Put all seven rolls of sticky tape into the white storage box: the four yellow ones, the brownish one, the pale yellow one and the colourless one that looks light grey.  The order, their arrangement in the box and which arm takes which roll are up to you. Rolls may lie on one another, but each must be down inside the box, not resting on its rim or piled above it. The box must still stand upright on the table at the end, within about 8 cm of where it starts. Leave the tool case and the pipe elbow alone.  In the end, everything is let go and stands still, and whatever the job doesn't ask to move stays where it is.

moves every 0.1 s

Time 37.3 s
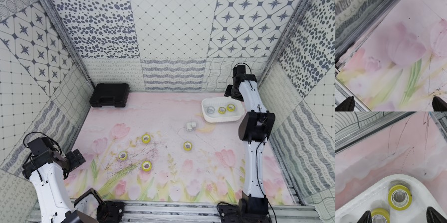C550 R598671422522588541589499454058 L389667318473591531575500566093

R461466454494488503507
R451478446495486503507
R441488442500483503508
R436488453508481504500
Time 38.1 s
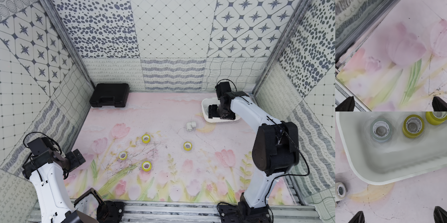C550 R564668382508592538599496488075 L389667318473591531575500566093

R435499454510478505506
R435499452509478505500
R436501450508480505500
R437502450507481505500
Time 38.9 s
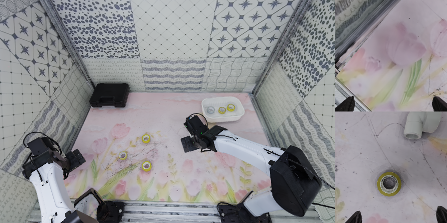C550 R528677350488589544595498530080 L389667318473591531575500566093

R483550512504498504500
R485551519503500504500
R487536518504500504500
R488523517505500505500
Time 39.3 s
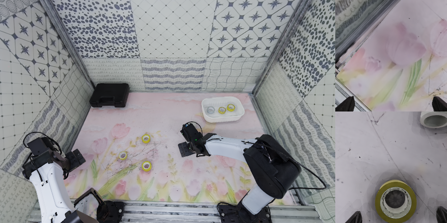C550 R525692353489589544595497530080 L389667318473591531575500566093

R491510512504500505500
R495506508503500504500
R497505504
R499506501
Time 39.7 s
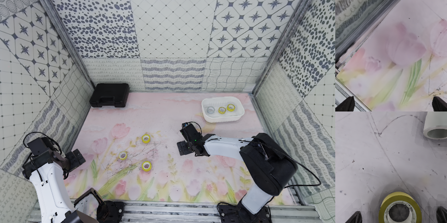C550 R523693355486587547595499530080 L389667318473591531575500566093

R500507500
R500507499
R500507499
R499505499
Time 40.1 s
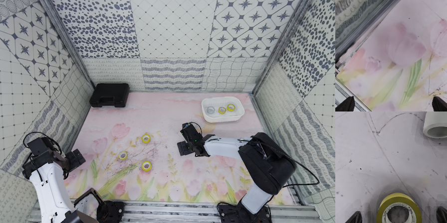C550 R524694356486587547595499530080 L389667318473591531575500566093

R498502499
R498500499
hold
hold
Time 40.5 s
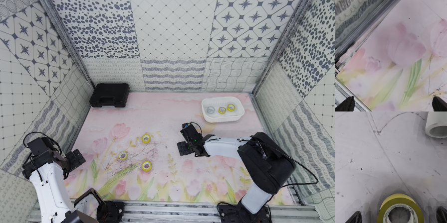C550 R523694356485587547595500530080 L389667318473591531575500566093

hold
hold
hold
R501501498500500500482
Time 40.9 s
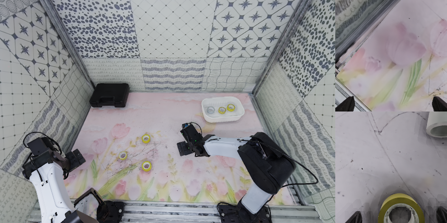C550 R523694355485587547595500530076 L389667318473591531575500566093

R502503496500500500482
R502502497500500500460
R500499499500500500466
R498496501501500501481
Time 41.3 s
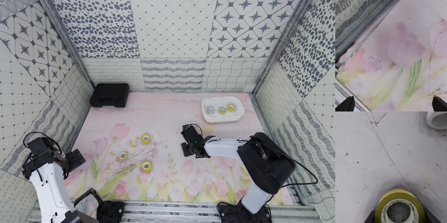C550 R524696354486588546595499530045 L389667318473591531575500566093

R498496502501500501483
R498496502501500501483
R498496502501500501483
R498486502
R498475502
R503450506500501500490
R507426512499503501490
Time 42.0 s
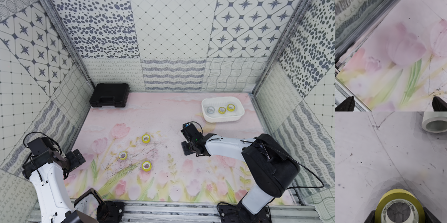C550 R524689355486588545595500530045 L389667318473591531575500566093

R524422526497505500490
R543433533493506498490
R561464536487507495490
R566485535483506493490
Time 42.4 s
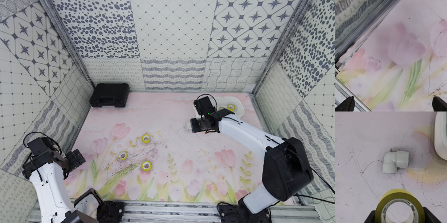C550 R538665371489587548598502518045 L389667318473591531575500566093

R563503537481505494490
R561510538481504495490
R559509539483503497490
R556506541485503497490
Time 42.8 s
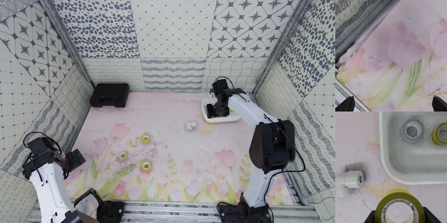C550 R561667388498594535600500508045 L389667318473591531575500566093

R548505534488501498490
R540507527489500499490
R526508512490499500490
R516506505492498500490
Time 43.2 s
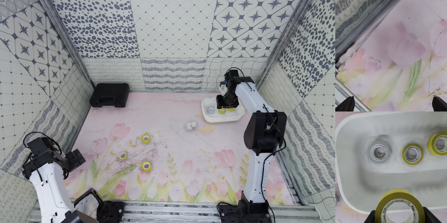C550 R575668400500596529600499504045 L389667318473591531575500566093

R505505497493498500490
R500503495495498500490
R498503495496498501490
R498503496497499501490
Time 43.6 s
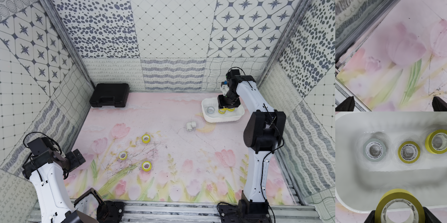C550 R577668399500597526600499504045 L389667318473591531575500566093

R498503497497499501490
R498503497
R499502498
R499502499
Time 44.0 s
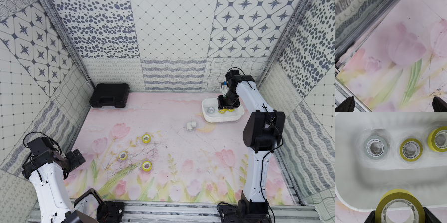C550 R576669399499597524600500505045 L389667318473591531575500566093

hold
hold
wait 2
R500510503
R499521505
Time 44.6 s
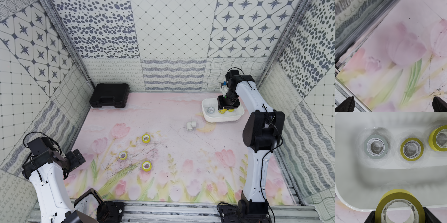C550 R576670399499597524600500505045 L389667318473591531575500566093

R498543510
R498562513
R497562514
R497551514
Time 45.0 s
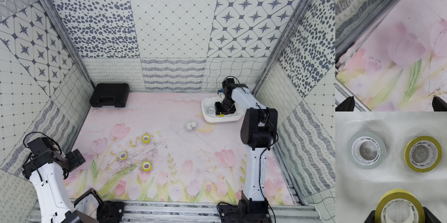C550 R576687401499598520600500505045 L389667318473591531575500566093

R497528513504500500490
R497513511505500500490
R497506507504500500514
R497506503502500500512
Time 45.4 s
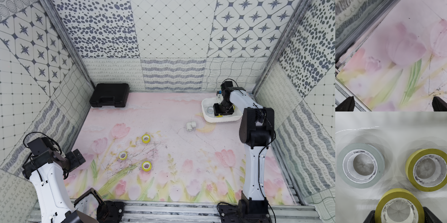C550 R576691404499597524600500505052 L389667318473591531575500566093

R497496499500500500509
R497486497
R493460493
R489437490
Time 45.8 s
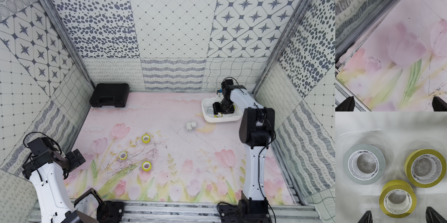C550 R576686405499597524600500505057 L389667318473591531575500566093

R470429481501496500500
R454428470501494500500
R436444460501491500508
R426459460502489500508
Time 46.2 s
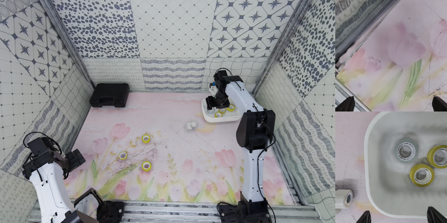C550 R559669399495597525599501516062 L389667318473591531575500566093

R424477460502488500509
R427490461501488499505
R430494464502488499506
R430491468504487500500
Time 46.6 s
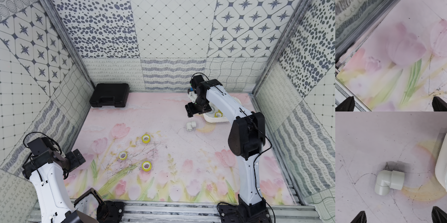C550 R532668387490597521594502534071 L389667318473591531575500566093

R429486470506486501507
R429485471507486502505
R428485472507486502506
R427486475508486502500
